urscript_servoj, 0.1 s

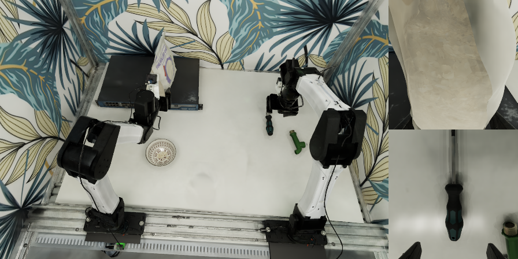R joints 4 118 101 -65 0 7, 427 -269 98, 12 1 -99, -4 -100 -1, 64. L joints -16 100 43 44 -10 -3, 474 199 152, 97 -11 -24, -11 -99 3, 71. Camera -131 46 869, 52 1 -86, 5 -100 2
servoj([0.0753, 2.0561, 1.7594, -1.1308, 0.0049, 0.1252]) # right
rq_move(80) # right
servoj([-0.2717, 1.7397, 0.7571, 0.7602, -0.1659, -0.0576]) # left
rq_move(60) # left

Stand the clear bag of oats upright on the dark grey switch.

servoj([0.0727, 2.0692, 1.7535, -1.1257, 0.0084, 0.1281]) # right
rq_move(78) # right
servoj([-0.0978, 1.8309, 0.8474, 0.7111, -0.0701, -0.0189]) # left
rq_move(108) # left
